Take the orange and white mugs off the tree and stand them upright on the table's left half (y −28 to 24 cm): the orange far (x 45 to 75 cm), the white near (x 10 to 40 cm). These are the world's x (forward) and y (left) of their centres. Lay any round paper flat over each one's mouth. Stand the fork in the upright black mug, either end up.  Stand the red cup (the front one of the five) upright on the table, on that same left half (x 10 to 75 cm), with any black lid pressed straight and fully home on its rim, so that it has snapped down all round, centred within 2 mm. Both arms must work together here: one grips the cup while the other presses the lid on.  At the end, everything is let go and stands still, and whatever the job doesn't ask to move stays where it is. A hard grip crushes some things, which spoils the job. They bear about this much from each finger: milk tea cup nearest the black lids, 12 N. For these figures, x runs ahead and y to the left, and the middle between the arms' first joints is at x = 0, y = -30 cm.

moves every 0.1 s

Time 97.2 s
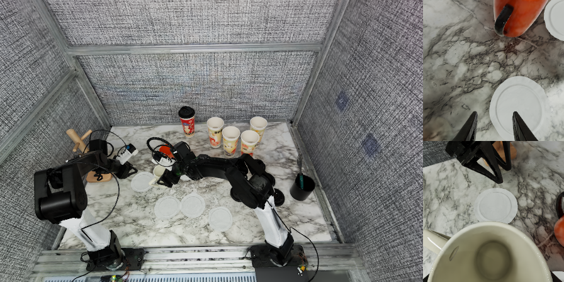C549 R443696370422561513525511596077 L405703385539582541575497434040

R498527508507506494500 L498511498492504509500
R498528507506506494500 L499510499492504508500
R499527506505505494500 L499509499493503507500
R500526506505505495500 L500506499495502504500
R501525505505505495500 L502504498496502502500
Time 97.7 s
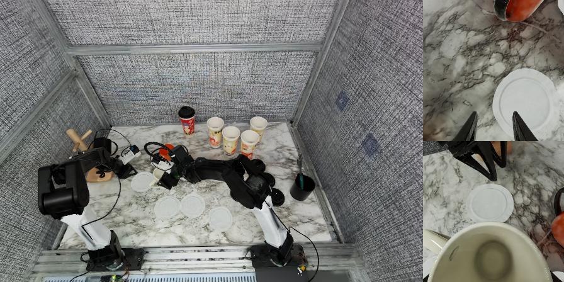C549 R442700371425563519528506596077 L403706384532588535573501432040

R501525505505505495500 L502502499497501500500
R500524504504505495500 L503501500
R500521505504504496500 L503501501
R501518504503504496500 L504500501
R501516504503504497500 L503500501
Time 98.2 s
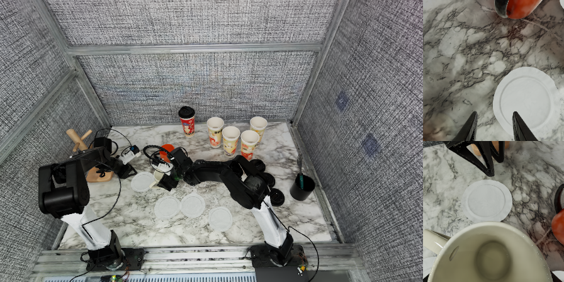C549 R442702372427564522530503595077 L403706385531589533573500432040

R501515504502503497500 L503500500
R501515503502503497500 L502500500
R501514502501502497500
R502510501
R501504502
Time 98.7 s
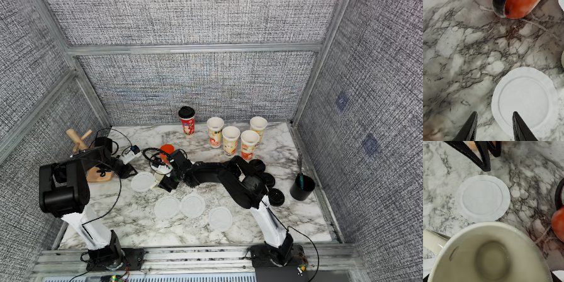C549 R442706372428565524532500595077 L404706384532589532573499432040

R501502501
R501503500
R501503500
R501503500
R501502500
R501502500
R501503499
R501502500
R501502500
R501502499
R501502500
R501502500
R501502500
R501502500
R501502499
R501502499
R501502500
R501502500
R501502500
R501502499
R501502499
R501502499
R501502500500500500517
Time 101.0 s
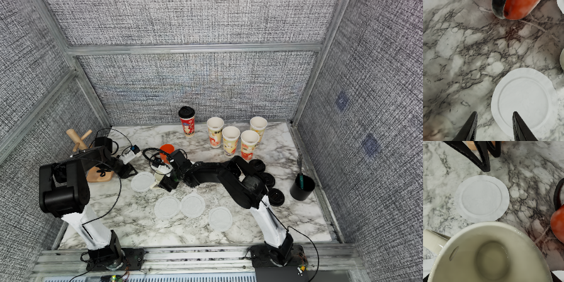C549 R442706373428565525532500595080 L404706384532589532573499431040

R501502500500500500517
R501501500500501500512
hold
R500498500
R500498500
R501498500
hold
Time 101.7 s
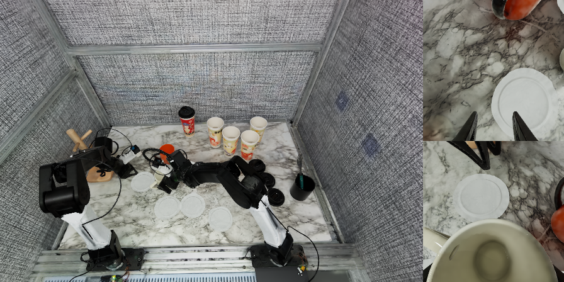C549 R442706373429566525532499595093 L404706385532589533573499431040

R504494498
R507488497
R513475495
R518460494
R522448492
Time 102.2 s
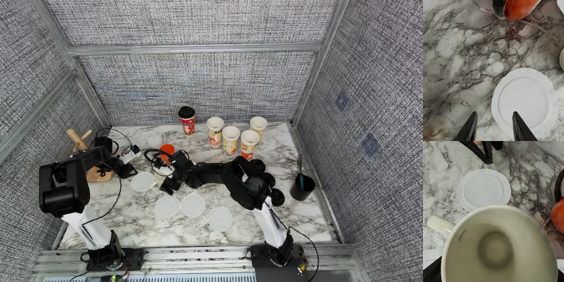C549 R445703370430567525533500595093 L404706385532589533573499431040

R524445492
R525454493
R532466491498505499500
R537475487497511498500
R536482487497512498500
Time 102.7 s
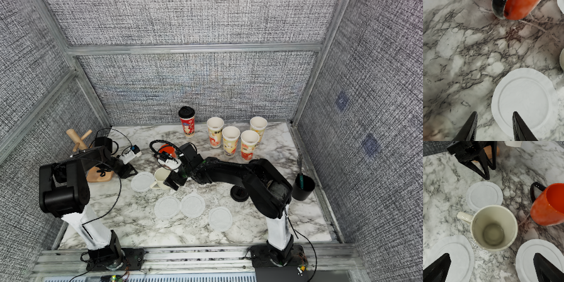C549 R455688367429565529538499593093 L404706385532589533573499431040

R538480490498514499500
R540479492499514500500
R544480490499514499500
R533483494499510499500
R534484495500510500500
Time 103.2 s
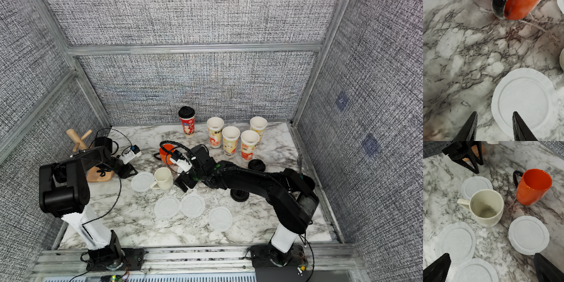C549 R468680363434564539550499587093 L404706385532589533573499431040

R538487494499511499500
R547488490498512498500
R535486494499509499500
R535486494500509500500
R538491492499509499500
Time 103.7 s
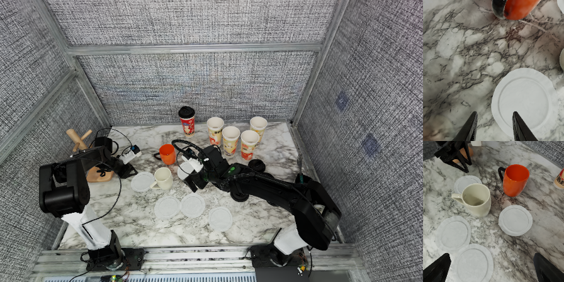C549 R480675360438564546559499581093 L404706385532589533573499431040

R547492488498510498500
R536491492498508499500
R536490492499509499500
R538494490498509498500
R547495487497510497500
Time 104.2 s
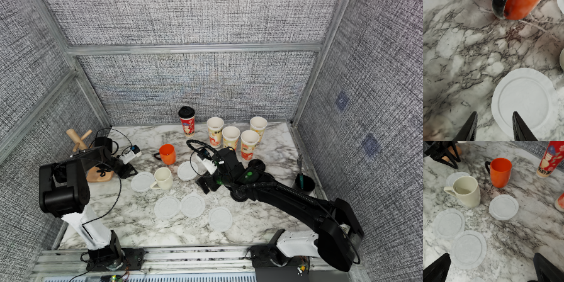C549 R494671357443563552567499574093 L404706385532589533573499431040

R536494491498508498500
R536494490498509498500
R539498488497509497500
R548497486497511497500
R537496489498509498500
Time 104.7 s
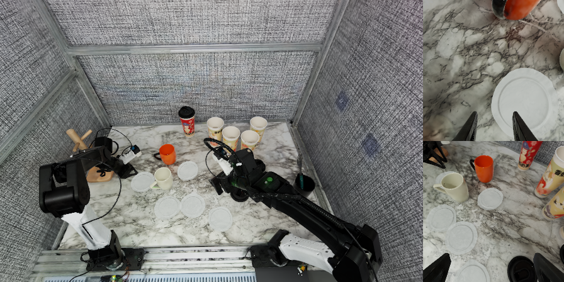C549 R508666354449562559575499566093 L404706385532589533573499431040

R534498489497509498500
R532502489496509497500
R534502489496510497500
R531500489497509498500
R525501491497507498500
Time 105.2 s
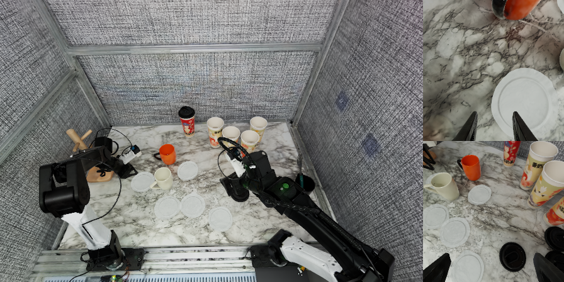C549 R518663352455562564581499558093 L404706385532589533573499431040

R522503493497508498500
R519503493497509498500
R517501494498509498500
R516501495498509498500
R515500495498509499500
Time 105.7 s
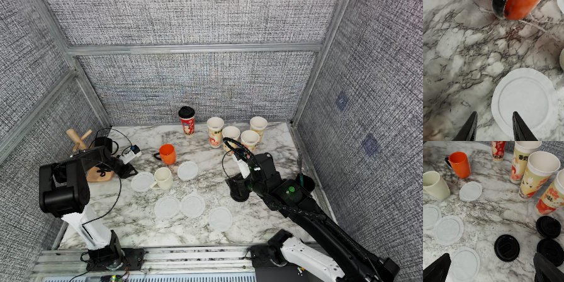C549 R524664351462564566586499550093 L404706385532589533573499431040

R515499495499509499500
R513497495499508499500
R510497495500506499500
R507498496500504499500
R505496497
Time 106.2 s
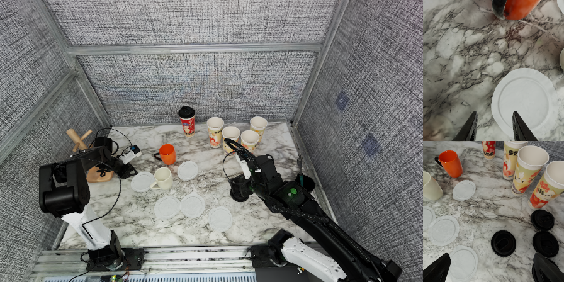C549 R526664350467565569590499544093 L404706385532589533573499431040

R504497498
R504497497
R503497497
R502497497
R501497499
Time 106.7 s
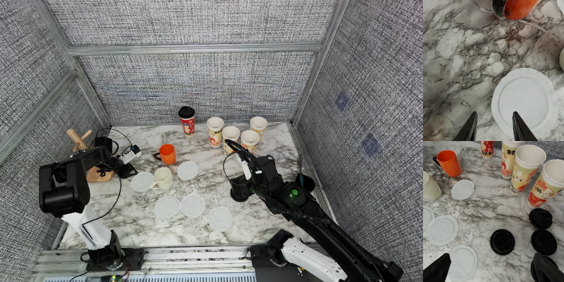C549 R527664349468565569590498543093 L404706385532589533573499431040

R501497500
R500496501
R500496501
R500497501
hold
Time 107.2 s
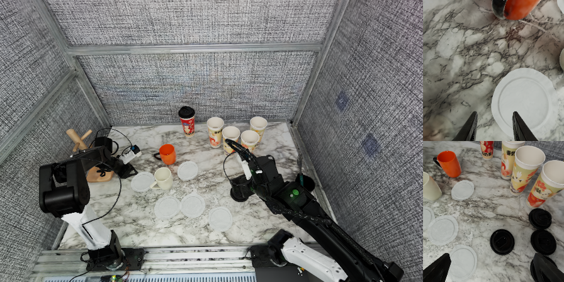C549 R527663349468565569590498543093 L404706385532589533573499431040

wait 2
L500503499
L501506498
L501509497
L501512496
L502516493
L502516492
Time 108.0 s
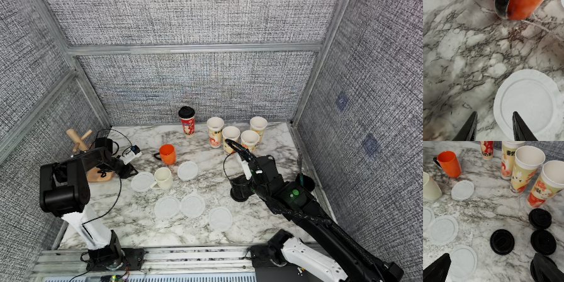C549 R527663349468565569590498543093 L404708385532588534573500431040

L502516492
L502515494
L502515494
L501516494
L501516494
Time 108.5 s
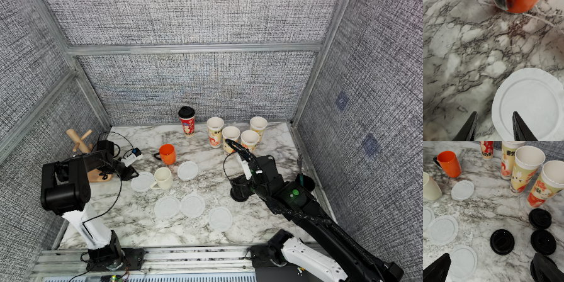C549 R527663349468565569590498543093 L404711385532588534573500431040

L501516494
L501515494
L501515494
L501513494
L501514494
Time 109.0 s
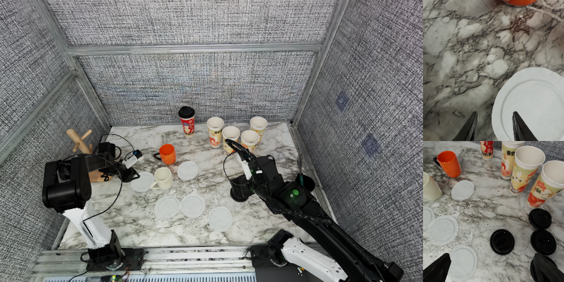C549 R527663349468565569590498543093 L404715385532588534573500431040

L501514493
L501515491497500500500
L501514489496500501500
L500514488495500501500
L499514486494499501500
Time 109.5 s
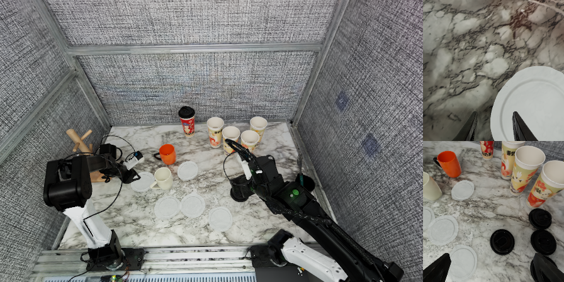C549 R527663349468565569590499543093 L404717385532589533573499431040

L499514486494499501460
L499515487495499501460
L498516487495499502483
L499514487495499502490
L498511488495499502490
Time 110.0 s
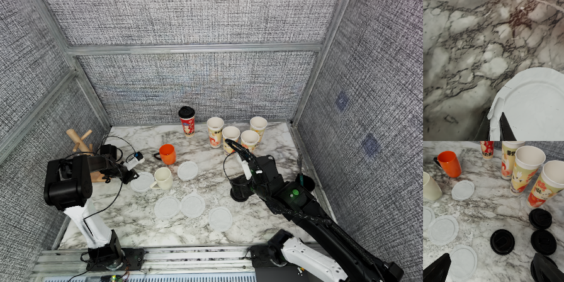C549 R527663349468565569590499543093 L404718384533589533572499431010

L498511488495499502490
L498511488495499502490
L498511487495499502490
L498511488495499502490
L500500500500500500490
hold
L499500499
L499499499
L499498499
L499497498
L498496498
L499496498
L500479499501500500490
L500461499503500500490
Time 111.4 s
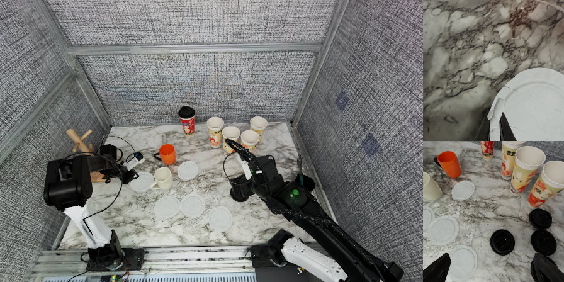C549 R527663349468565569590499543093 L404717384533589532572498431010

L501438501505501501490
L502419507509501501490
L506410511511501501490
L511413508510501500490
L520420506507501500491
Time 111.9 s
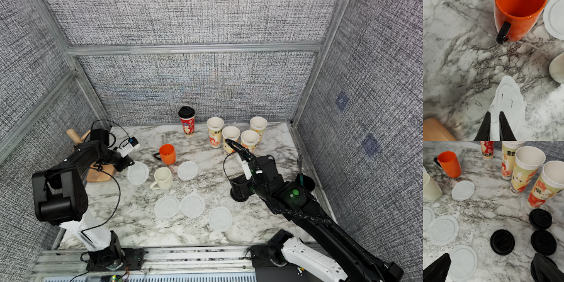C549 R527663349468565569590499543093 L406690388531586541571507430010

L525424506505501499491
L532427508504500499491
L537430509503498499491
L538444507500497499491
L537459505498496499491
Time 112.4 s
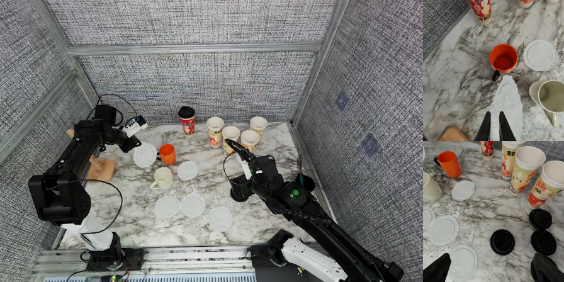C549 R527663349468565569590499543093 L421664394533582546568513428010

L534475504495495499491
L522488502494495500491
L524493503494495500491
L529495504493495500491
L536496506493495500491
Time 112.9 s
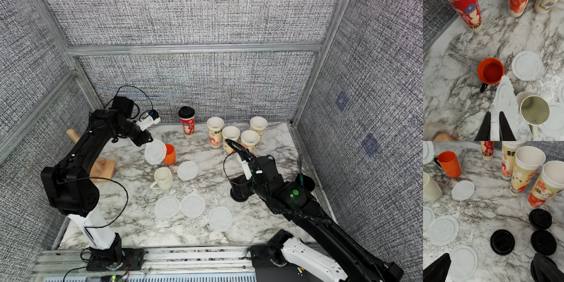C549 R527663349468565569590499543093 L435662396532586539569506428010

L528495504495496500491
L526502502495495500491
L524507502495495499491
L526509505495495499491
L521505505497496499491
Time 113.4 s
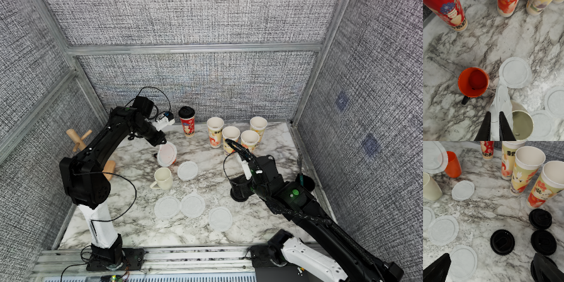C549 R527663349468565569590499543093 L447668397531590530570499429009

L518503505500497499491
L513501505502497499491
L512501507504497499491
L511504508503497499491
L509506507503498499491
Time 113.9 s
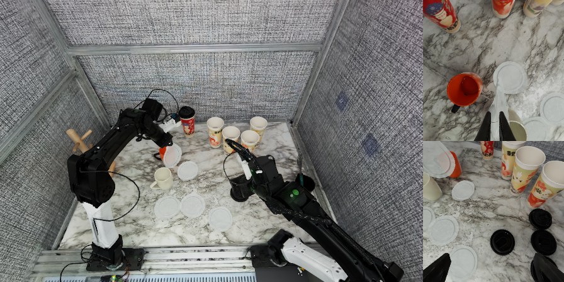C549 R527663349468565569590499543093 L453671397531590529571498430009

L508505508503498499491
L506505508503498500491
L506504509503498500491
L506504509
L505504508
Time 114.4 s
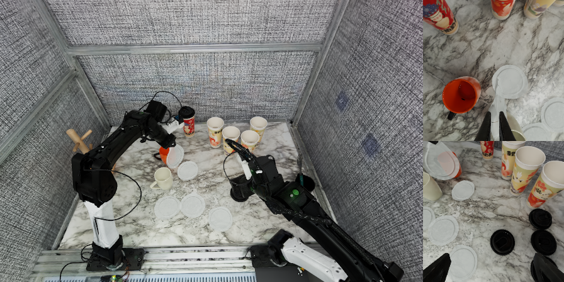C549 R527663349468565569590499543093 L456674398530590530572499430009

L503502507
L501500505
L501498504
L501498504
L501497504
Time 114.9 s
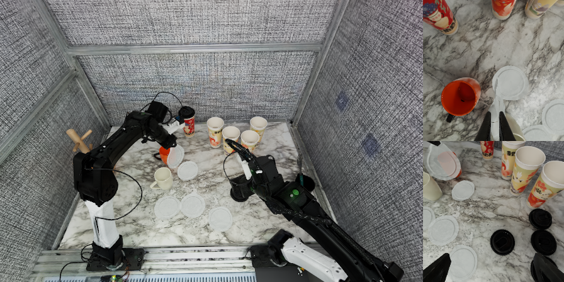C549 R527663349468565569590499543093 L456675399530590530572499431009

L501497504
L501498503
L500498502
L500498501
L500498501
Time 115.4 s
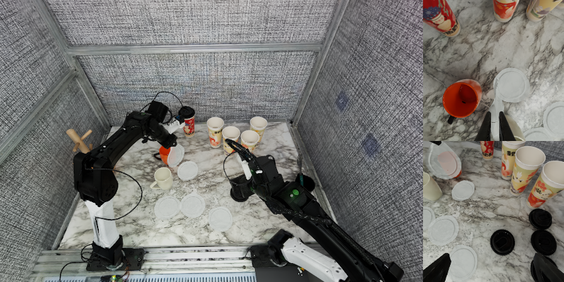C549 R527663349468565569590499543093 L456675400530590532573500431009

hold
hold
hold
hold
hold
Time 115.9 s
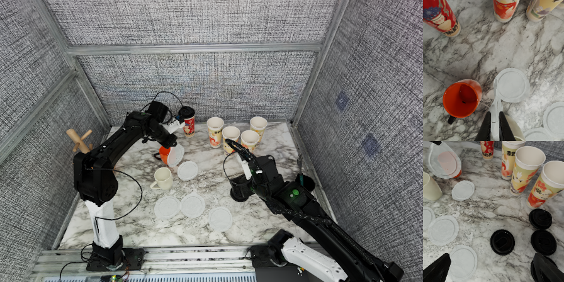C549 R527663349468565569590499543093 L456675400530590532573500431009

hold
hold
hold
hold
hold
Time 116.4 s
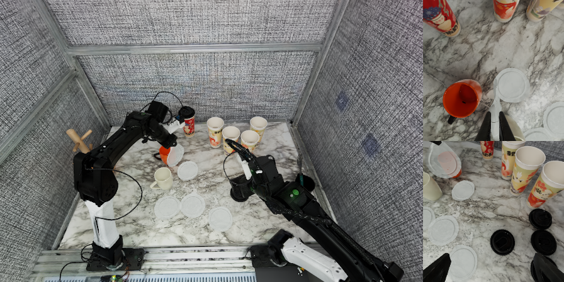C549 R527663349468565569590499543093 L456675400530590532573500431009

hold
hold
hold
hold
hold
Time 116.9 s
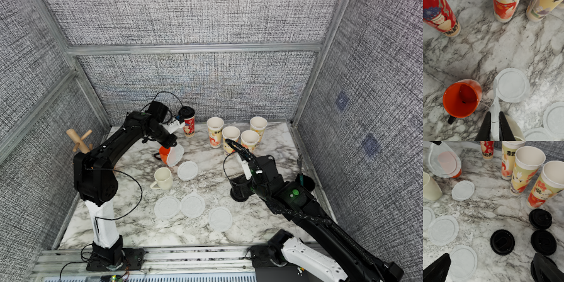C549 R527663349468565569590499543093 L456675400530590532573500431009

hold
hold
hold
hold
hold
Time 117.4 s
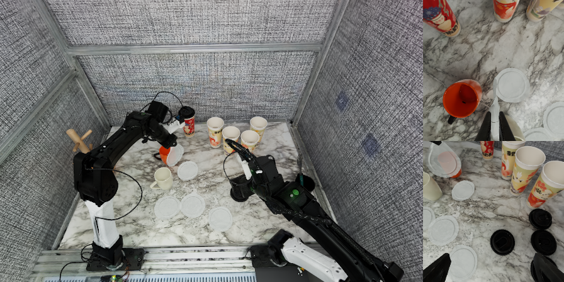C549 R527663349468565569590499543093 L456675400530590532573500431009

hold
hold
hold
hold
hold
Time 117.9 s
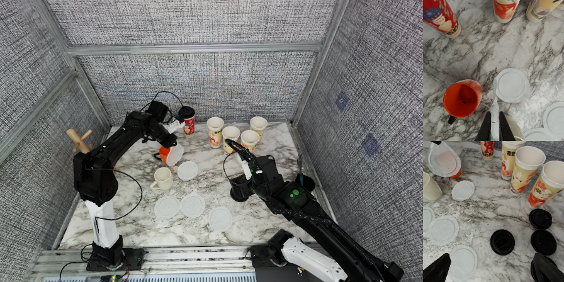C549 R527663349468565569590499543093 L456674400530590532573500431009

hold
hold
hold
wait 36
L492503508
L483506516
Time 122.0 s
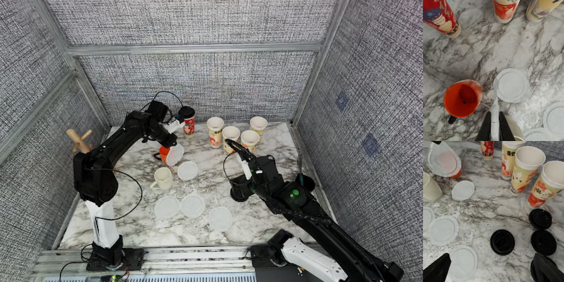C549 R527663349468565569590499543093 L456674400530589533573501431009

L477512523
L470522528
L471533527496502500492
L475537526496503500492
L478536525498503499492
